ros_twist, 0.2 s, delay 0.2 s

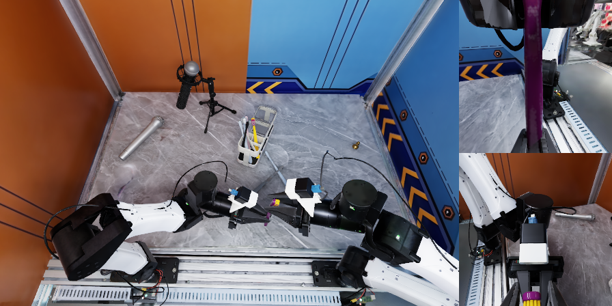R 114 -50 294, 25 93 -25, 96 -27 -2, 25. L 113 -46 197, -27 -96 -6, -96 27 1, 11. Camera -98 44 849, 53 1 -85, 2 -100 0

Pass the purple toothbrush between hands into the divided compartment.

right_twist: {linear: {x: 0.001, y: 0.002, z: 0.001}, angular: {x: 0.00, y: 0.00, z: 0.00}}
right_gripper: {position: 0.021}
left_twist: {linear: {x: 0.000, y: 0.000, z: 0.000}, angular: {x: 0.00, y: 0.00, z: 0.00}}
left_gripper: {position: 0.000}
